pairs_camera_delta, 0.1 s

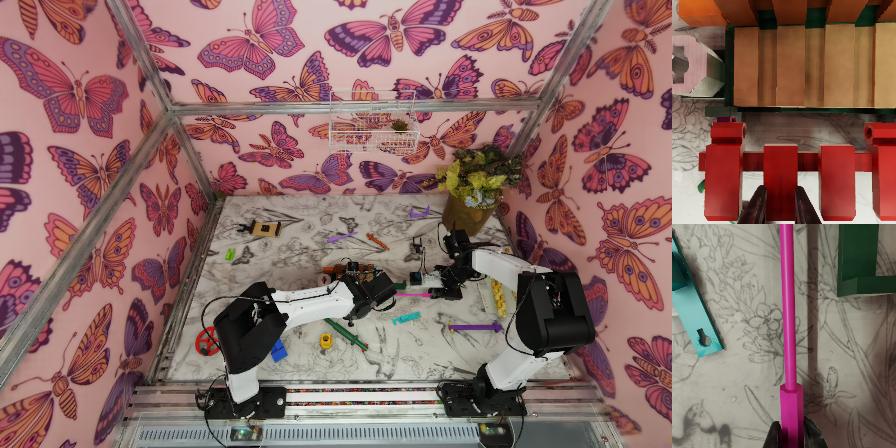R 305 218 909, -25 60 76, 2 -78 63, 11. L 38 237 864, -7 23 97, 100 6 6, 20. Camera 885, -2 -63 -78

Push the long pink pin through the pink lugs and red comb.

R: position x=+0 y=+0 z=+0 rotation rx=+0.0 ry=-0.1 rz=-0.1 grip=-11 | L: position x=+1 y=+2 z=+4 rotation rx=+0.1 ry=+0.1 rz=+0.5 grip=-20
